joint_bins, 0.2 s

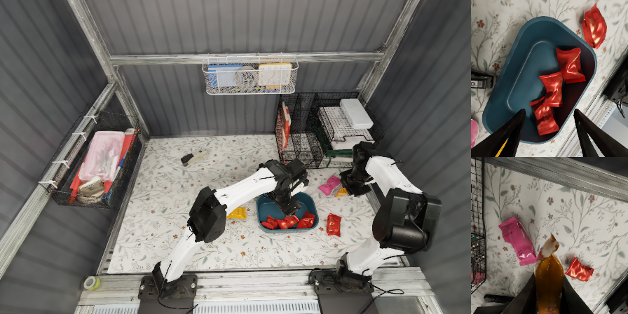R joints -16 94 72 -60 5 59, 308 -403 116, 9 -12 -99, -96 -27 -5, 22. L joints -58 133 125 -69 10 1, 245 -136 116, -5 -29 -96, -86 -48 19, 71. Camera -114 52 879, 63 0 -78, -2 -100 -2

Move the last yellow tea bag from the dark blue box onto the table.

125 129 128 129 127 124 0 127 130 131 128 129 124 208
